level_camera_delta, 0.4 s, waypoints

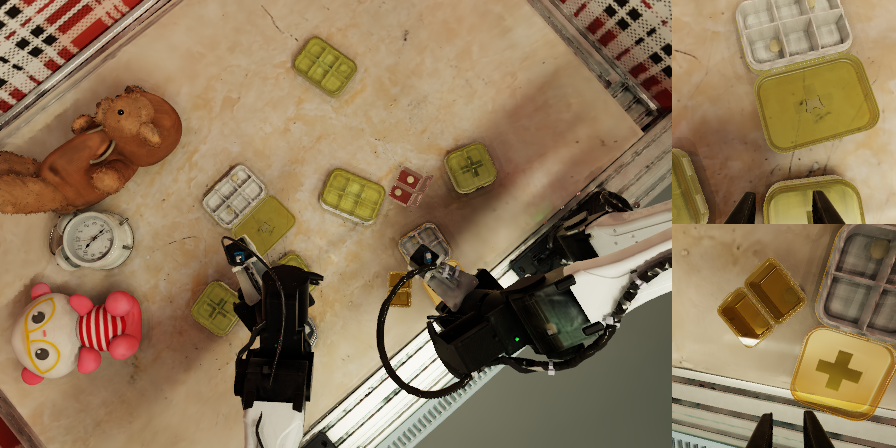R 168 790 -57, -26 97 0, 67 18 72, 20. L -111 803 -8, -27 82 51, 87 -2 49, 31. Camera 862, 0 100 9, 100 0 0

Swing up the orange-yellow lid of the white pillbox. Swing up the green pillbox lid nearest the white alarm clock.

R501504490536535502501 L481493520481470491493
